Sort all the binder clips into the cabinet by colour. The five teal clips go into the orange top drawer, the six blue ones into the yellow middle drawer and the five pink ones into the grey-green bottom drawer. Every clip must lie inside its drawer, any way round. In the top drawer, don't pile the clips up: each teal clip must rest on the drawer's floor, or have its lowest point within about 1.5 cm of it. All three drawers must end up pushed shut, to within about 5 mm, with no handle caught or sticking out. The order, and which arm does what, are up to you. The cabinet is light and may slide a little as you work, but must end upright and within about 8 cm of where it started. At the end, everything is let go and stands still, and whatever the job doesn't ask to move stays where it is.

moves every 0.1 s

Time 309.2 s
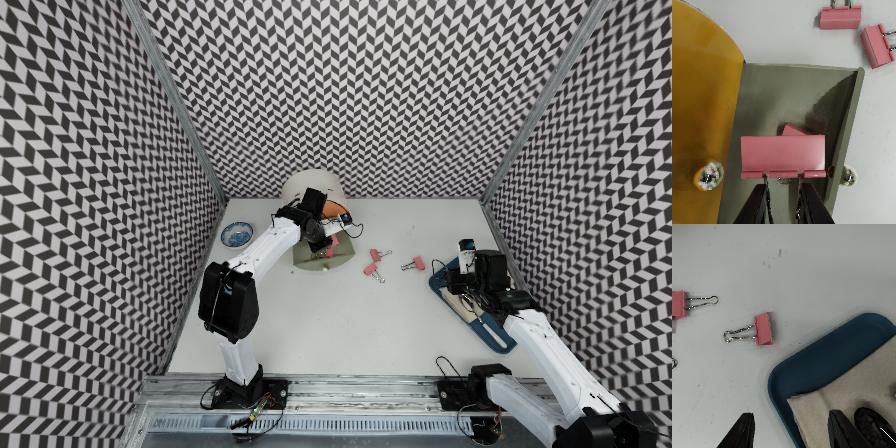C551 R588683352493571570600501510046 L494684381529588536537524410021

L507495502493516501490
L507499498494512500490
L507502497495509499490
L508502502497508498490
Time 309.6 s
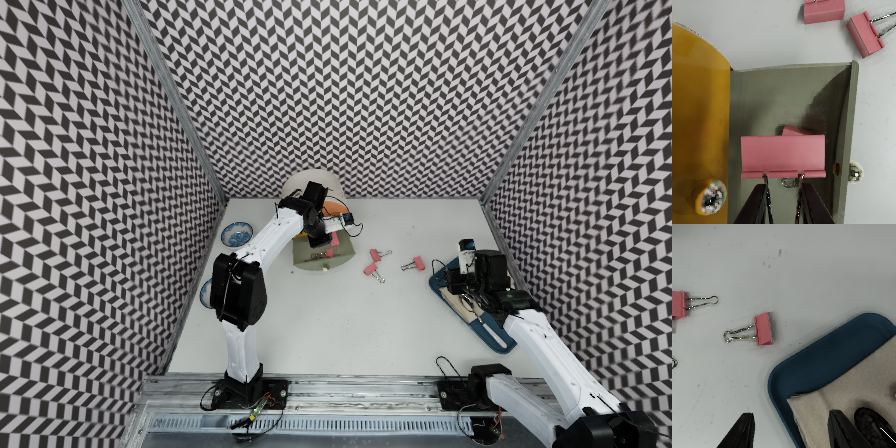C551 R588683352493571570600501510046 L494686382530591528526520406021

L507502504498506498490
L507500504498505498490
L508498506499505497490
L508498506499505497490
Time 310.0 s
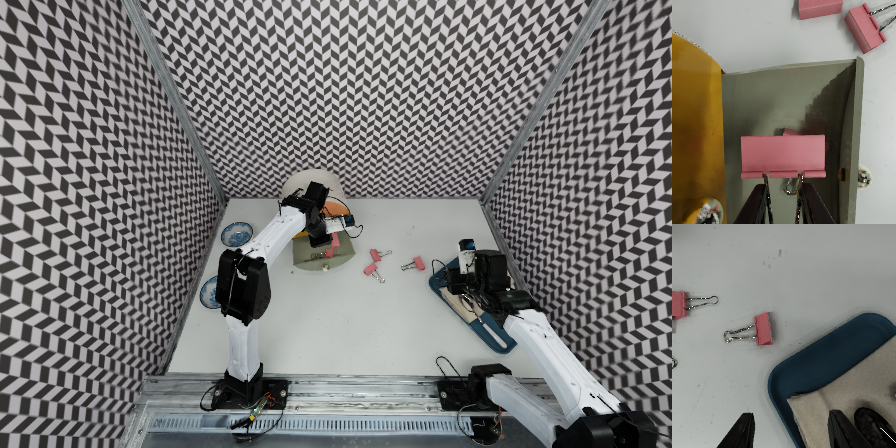C551 R588683352493571570600501510046 L495688383530592525522519404021

L507498505499504497490
L506496503499503497490
L506494501499502497490
L506492501500502496490
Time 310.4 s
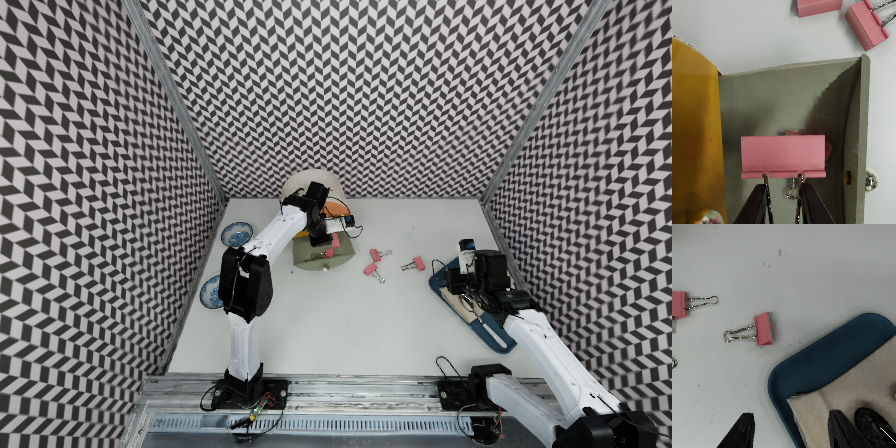C551 R588683352493571570600501510046 L495690384530592523520518404021

L506492501500502496490
L506492501500501496490
L506492501500501496490
L506492501500501497490
L506492501500501497490
L506492501500501497490
L506492501500501496490
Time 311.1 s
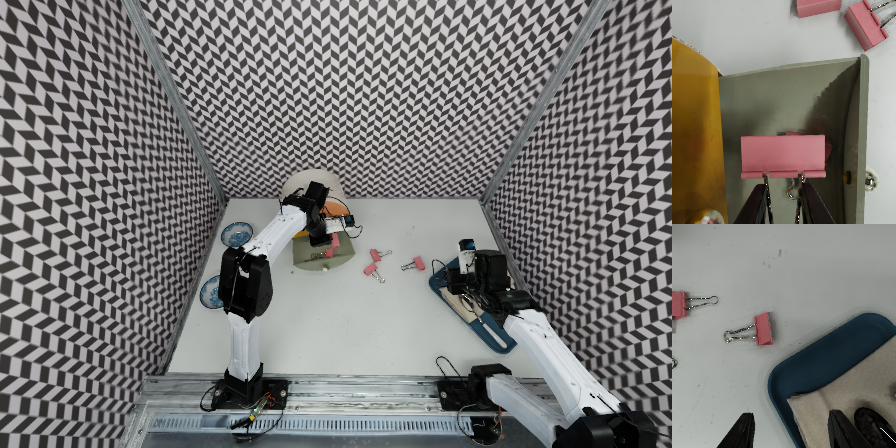C551 R588683352493571570600501510046 L495690384531592523519518404021

L506492501500501497490
L506493501500501497490
L505495500
L505496500
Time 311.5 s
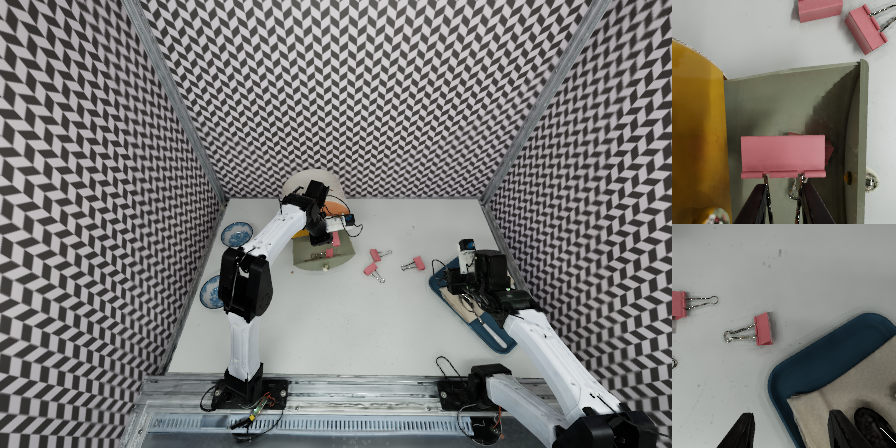C551 R588683352493571570600501510046 L495689384531592524519518404021

L505497499
L505496499
L505497499
L505497499
L505497499
L505497499
L505497499
L504497500
L503497500
L502498500
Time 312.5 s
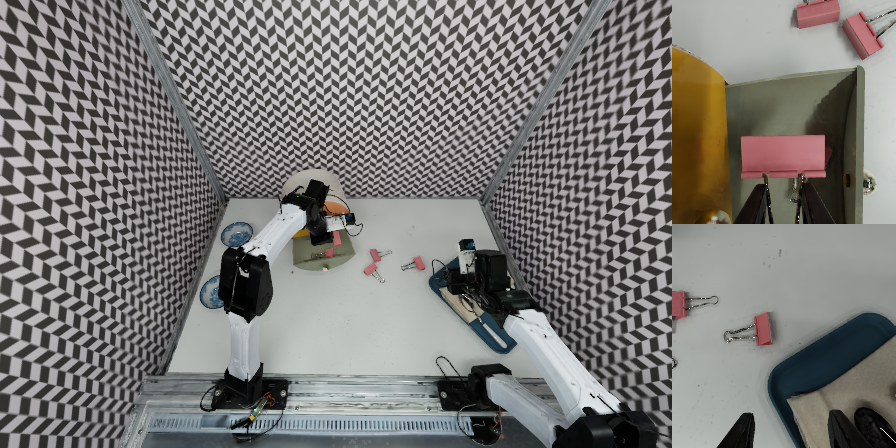C551 R588683352493571570600501510046 L496688384533591523519518403021

hold
hold
R499503504497494496500 L505509497499504500490
R498506508494489492500 L508518495499508501490
R496508512491483489500 L511527492499508501490
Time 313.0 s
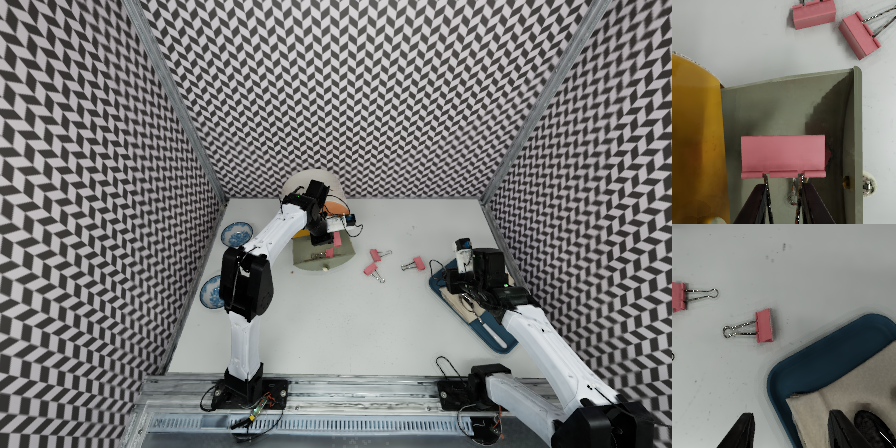C551 R587685353492574567599497515046 L497689384534592522517517403021

R496507513491480488500 L511534490499506501490
R496506512491478488507 L510531490499504501490
R496507511491476488507 L510523493
R495509510491475489506 L508512498502501500514
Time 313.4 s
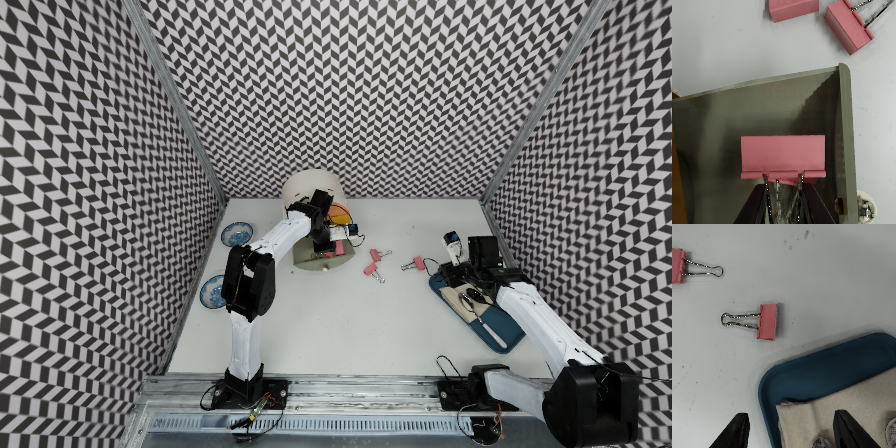C551 R586687358489581558593489535053 L499697381534592519513515402021

R495510509491475489500 L505508499502501500512
R495510508490474490500 L503505498501500500510
R495510508490474491500 L502506497
R495510508490474492505 L501506496
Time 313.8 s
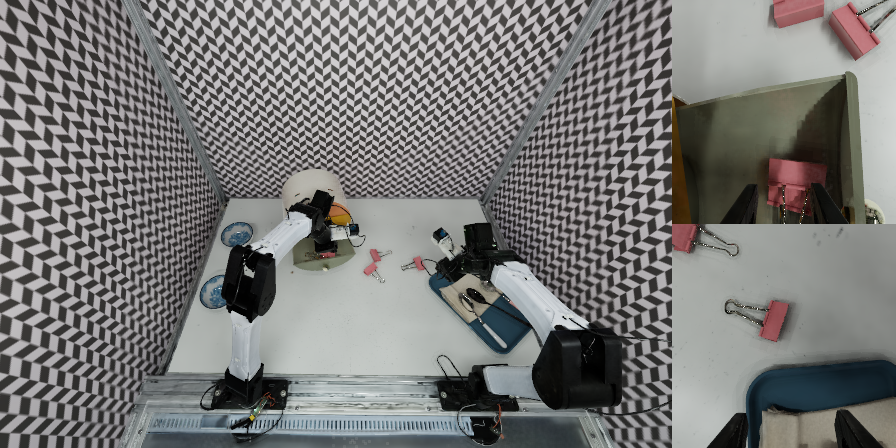C551 R585690363485587548581483556056 L500697382534592521513517402031

R495511507490473492505 L500507495
R494512506490473493505 L496493498
R495512505490473494500 L492478500
R496510500492480497500 L492479500
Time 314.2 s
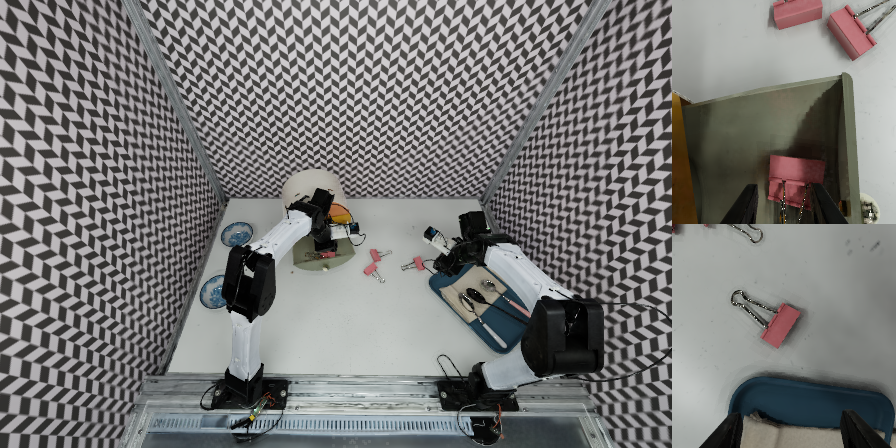C551 R584692367482591537564482575061 L500694383535591521512518402031

R496510499492480498500 L489471501
R495510500491478498500 L482471498498499501500
R495508501492482499500 L484477497497499501500
R495510500492482499505 L477483488496494500500
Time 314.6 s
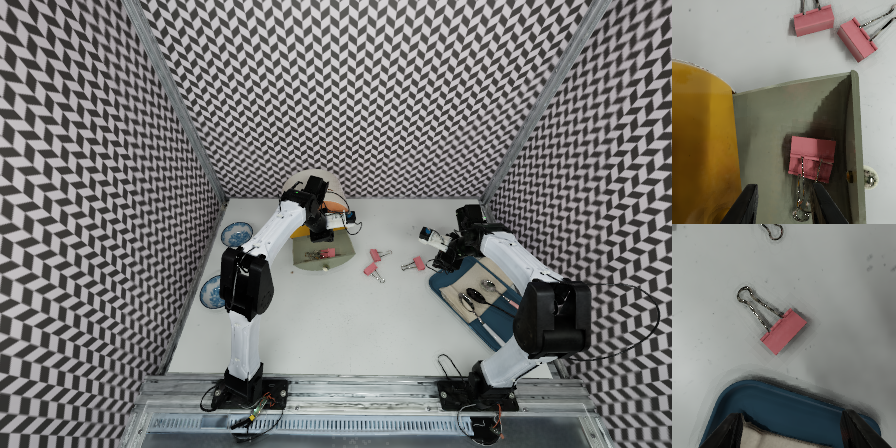C551 R583694370479593530550484585062 L496685385535591523514519403031

R496511497491481500505 L471491476494489500500
R496509499492482500500 L469492472494488499500
R496511500491481500500 L465483470497484498500
R495512498490480501500 L465477472499482496500
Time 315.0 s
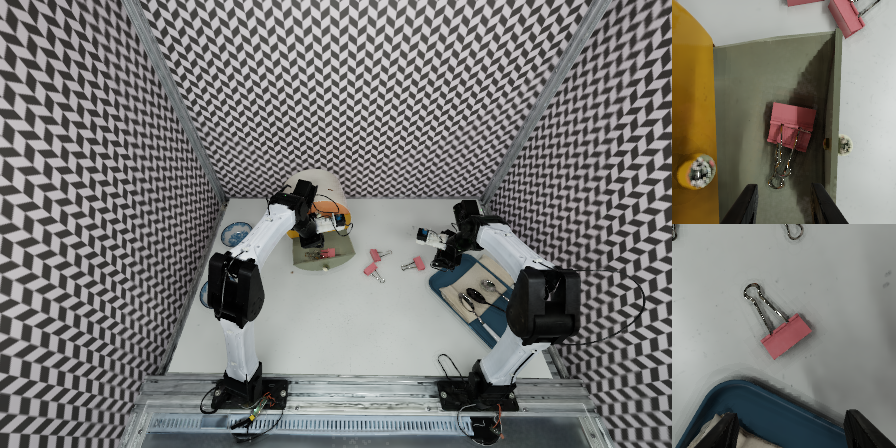C551 R582696373477595522534486593066 L487684378532593520524512404031

R495510497491482501500 L468481474499483496500
R496511496491481502505 L468483475499482496500
R496511495490480502505 L467486474498482496500
R496510496490481503500 L470489475498483496500
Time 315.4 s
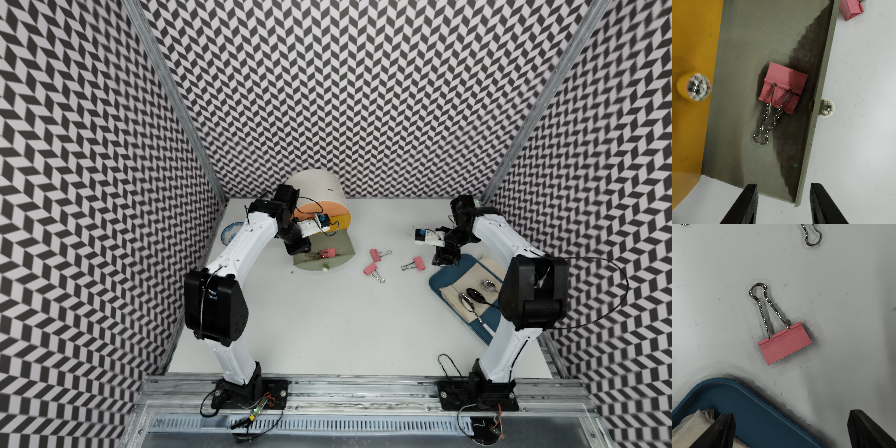C551 R581697376475596515518489598070 L477680371531592523541509409031

R495512496490481503500 L469487474498482496500
R495513494490480504500 L468487472498482496500
R495511493490482504500 L470490472497484496500
R495513493490481504505 L468490470497483496500
